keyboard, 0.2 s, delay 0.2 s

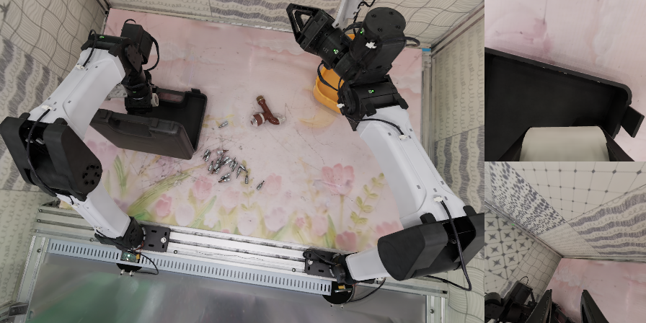R 111 419 378, -58 12 80, 61 72 34, 27. L -299 666 297, -24 97 1, -9 -3 100, 60. Camera 738, 0 99 17, 100 0 0

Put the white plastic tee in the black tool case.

R> x1 L> f9 s2 x41
